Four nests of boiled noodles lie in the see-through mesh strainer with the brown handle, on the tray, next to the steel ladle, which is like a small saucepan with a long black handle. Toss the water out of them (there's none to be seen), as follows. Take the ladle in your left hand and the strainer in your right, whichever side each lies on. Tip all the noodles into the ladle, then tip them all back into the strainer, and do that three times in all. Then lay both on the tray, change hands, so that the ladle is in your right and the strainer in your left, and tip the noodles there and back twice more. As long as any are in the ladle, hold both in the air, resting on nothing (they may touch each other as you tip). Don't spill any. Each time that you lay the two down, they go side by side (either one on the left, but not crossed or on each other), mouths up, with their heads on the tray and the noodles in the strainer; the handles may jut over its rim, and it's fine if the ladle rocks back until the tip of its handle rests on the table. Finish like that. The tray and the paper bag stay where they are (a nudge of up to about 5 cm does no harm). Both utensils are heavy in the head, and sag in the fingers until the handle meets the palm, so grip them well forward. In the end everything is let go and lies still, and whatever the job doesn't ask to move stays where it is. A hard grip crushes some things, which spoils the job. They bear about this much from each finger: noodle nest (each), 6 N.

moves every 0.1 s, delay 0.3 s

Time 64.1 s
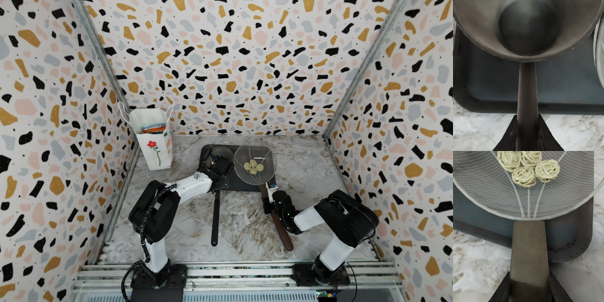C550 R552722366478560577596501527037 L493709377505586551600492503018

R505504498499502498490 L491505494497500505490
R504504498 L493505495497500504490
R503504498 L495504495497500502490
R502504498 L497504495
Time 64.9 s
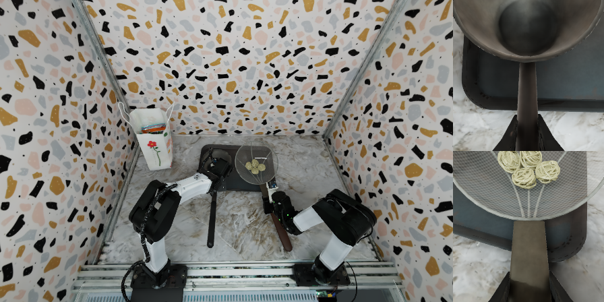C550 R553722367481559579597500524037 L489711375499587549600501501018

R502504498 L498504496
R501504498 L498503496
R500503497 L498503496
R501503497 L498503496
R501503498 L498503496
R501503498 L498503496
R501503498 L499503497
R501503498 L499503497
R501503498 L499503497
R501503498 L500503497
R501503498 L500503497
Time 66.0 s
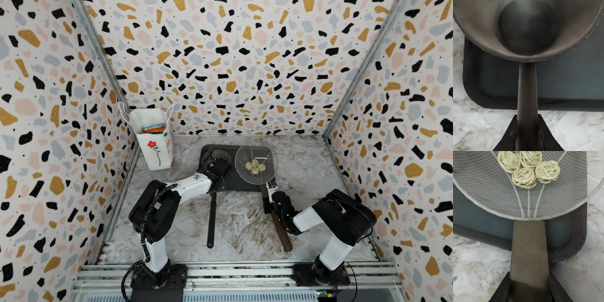C550 R553722367481559579597500524037 L489711375498587548600501501018

R501503498 L500503497
R501503498 L500503497
R501503498 L500502498
R501503498 L500502498
R501503498 L500502499
R501503498
R501503498
R500503498
R500503498499500499540 L500501499500500500540
R501503498499500499540 L500501499500500500540
R501502499499500500540 L501499501501500500540
R499498501500500501520 L507493507505501497537
R498498501500500501514 L508492509506501497531
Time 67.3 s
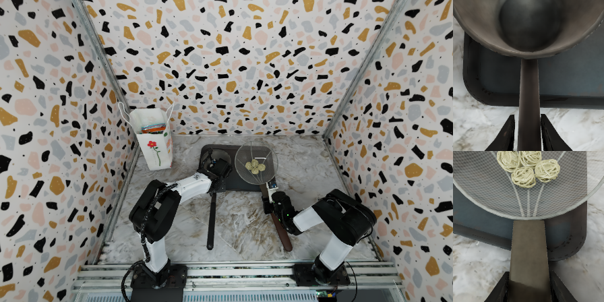C550 R553723366481559578597499524058 L487713373497589545600503502042

R498499501500499501506 L508492509506501497513
R498498501 L507492508505501497500
R498498501 L506493505504501498500
R497498501 L504495503503500499500
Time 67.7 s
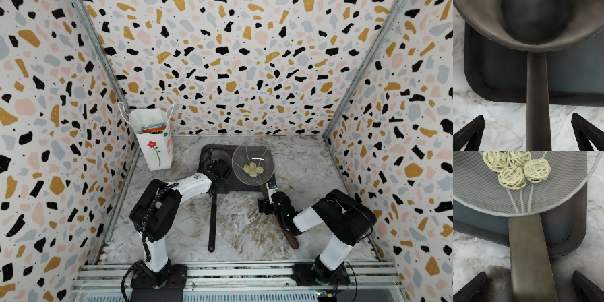C550 R553723366482560578597499524092 L487714372495590543600504502092

R498491501 L502487502
R498483501 L500480501
R497471501 L500468500
R495458505502500502500 L500455501
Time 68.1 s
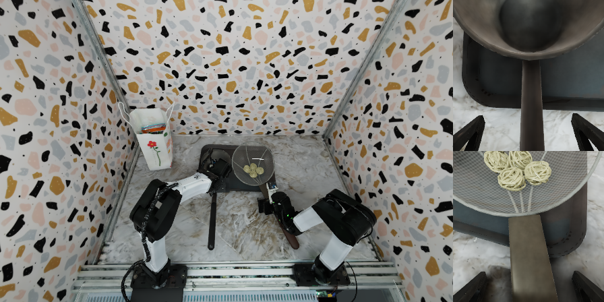C550 R553723366482560578597499524092 L488713374497589546600502502092

R490449509502501503500 L498450502503500499500
R485443513503502504500 L494452500504500500500
R477445513500504504500 L481462495503500501500
R471450509497505502500 L472468493503500502500
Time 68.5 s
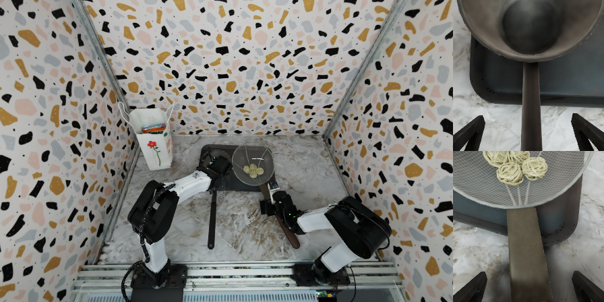C550 R555721363484565574597497524092 L488709374497589546600502502092

R475461507497505502500 L473475495503500502500
R475465507498506502500 L465481493503501503500
R473469507497508502500 L461486492502502503500
R465466509497507502500 L457486491502502503500
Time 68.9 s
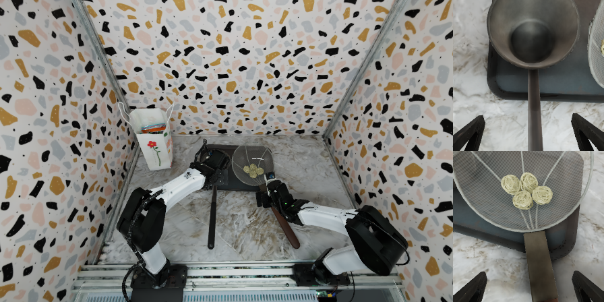C550 R548707365484569571597498523092 L485695374500586552600499503092

R461467511498507503500 L458482493504502501500
R464471510498508503500 L460482493504503500500
R465475508498508502500 L461484493504504500500
R475479508500507503500 L475488497503505500500
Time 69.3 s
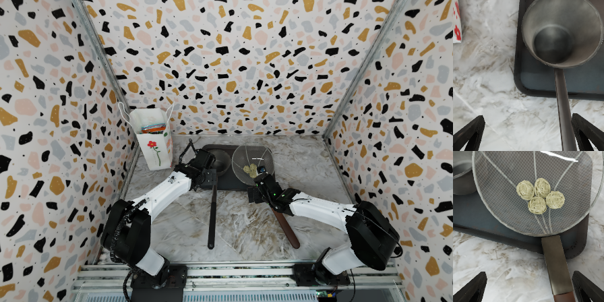C550 R539701365488575565598498520092 L472691372496584554600501505092

R473481508501507503500 L476489497503505500500
R469482509501507503500 L473489497504505500500
R458481511500506504500 L463488495504504499500
R467481510502505505500 L475488498504504499500
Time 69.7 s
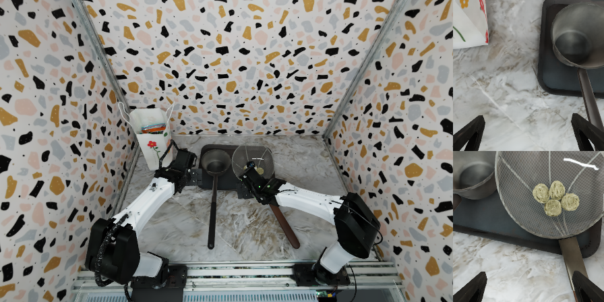C550 R530698365493580560599497516092 L459687370495582557600502506092

R467483510502506504500 L481487499505506499500
R463485510501506504500 L482491499505506499500
R450485511500506504500 L475491497505505499500
R462487508502505504500 L481489500505504499500
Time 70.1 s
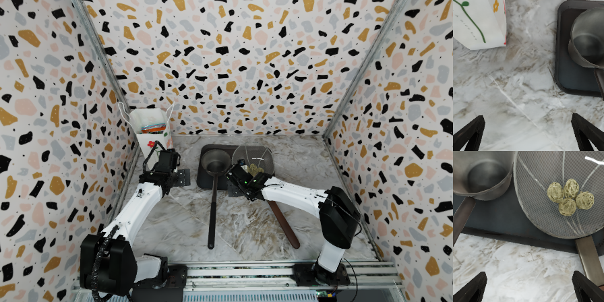C550 R521697366496583556599496512092 L447684368494581559600502507092

R467488506501505504500 L490489502506506500500
R472487507501505503500 L496491503505506500500
R466485510501505504500 L494492502505505499500
R468488508501504504500 L494491503505504499500
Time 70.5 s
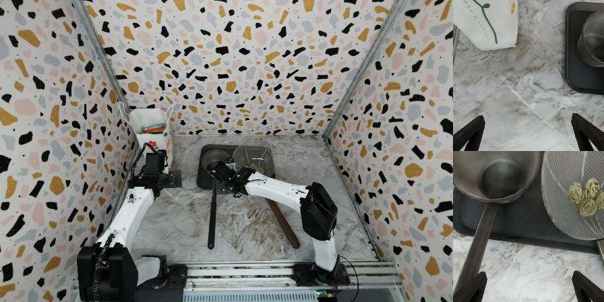C550 R509698367499585552599496509092 L439683366495579561600502506092

R476489504501504503500 L496491503505503499500
R480489504501503503500 L499492504505503499500
R481489504501503504500 L501493504504503499500
R481489505501503504500 L501493504504503499500
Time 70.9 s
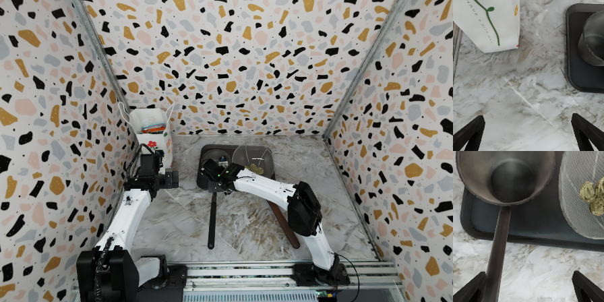C550 R501697368501587549600495506092 L437683366496578562600501504092

R481490504501503504500 L501493504504503500500
R481491503500502504500 L500493504504502500500
R482491503500502505500 L500493503504502500500
R483491502500502505500 L500493503504502499500
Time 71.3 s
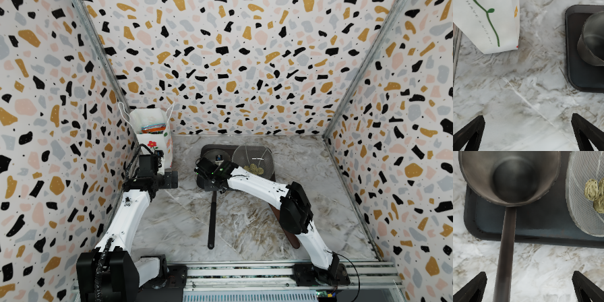C550 R498697368504588547600494503092 L436683366497578563600501503092

R486491502501501505500 L500495502
R487491502502500505500 L500498502
R488491502503500505500
R487491503503500506500
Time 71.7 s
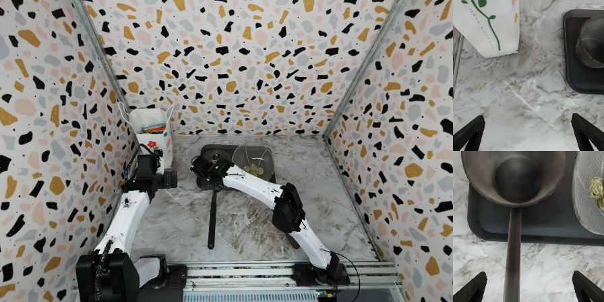C550 R495697369506589545600493501092 L436681366498576565600501502092

R486490504504500506500
R486490505504500506500
R487491505503500506500
R491494504503500504500
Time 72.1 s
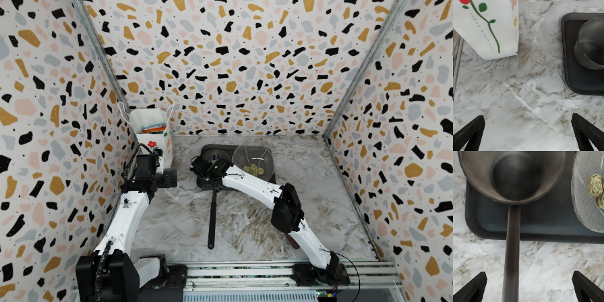C550 R495697368507590543600492501092 L436680367499575566600501501092

R495498503502500503500
R498500502
hold
R502501499
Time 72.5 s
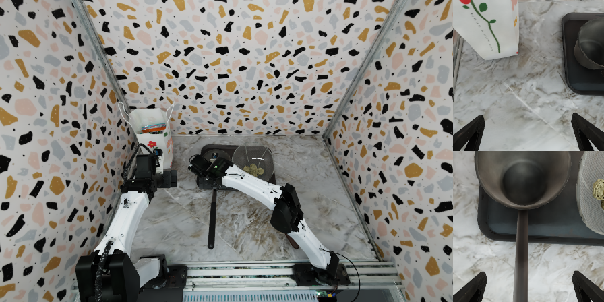C550 R492695369503589546600497501092 L436680367499575566600501501092

R503501499
R502499499
R502497499
R501496500
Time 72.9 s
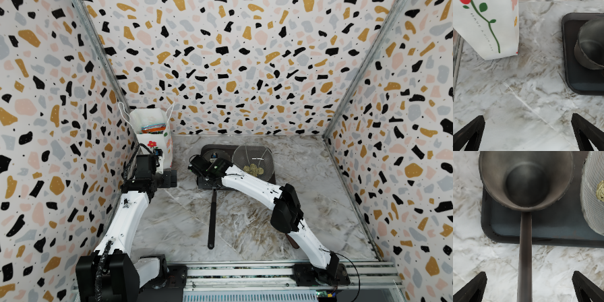C550 R492695369501588547600498501092 L436680367499575566600501501092

R501496500
R500495500
R501496500
R498503506
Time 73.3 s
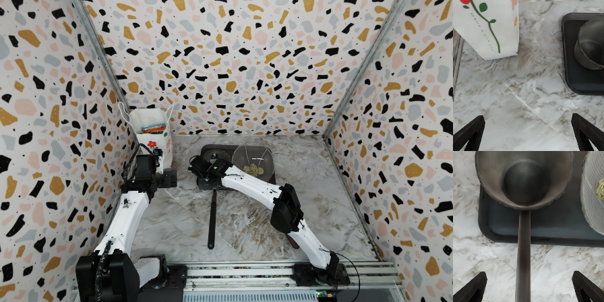C550 R492696369502589546600497501092 L436680367499575566600501501092

R496510512
R494520516502500500500
R492527518
R494530517
R498532514
R500529511
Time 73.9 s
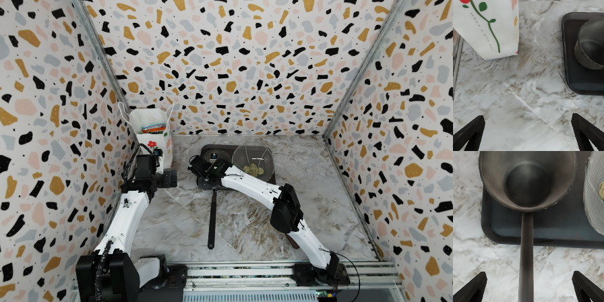C550 R491697370501588547600499501092 L436681367499575566600501501092

R501528509
R501527508
R502523507
R502522507
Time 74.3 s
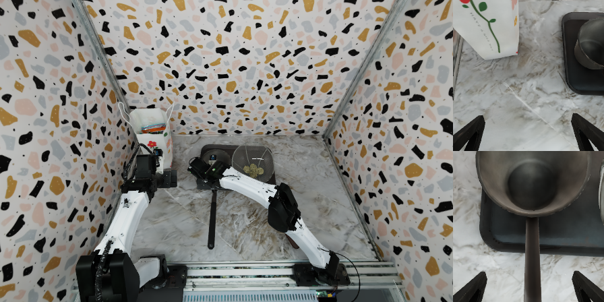C550 R489702372500588548600499501092 L436681367499575566600501501092

R503523506
R503524506
R504525506500500497500
R503522506
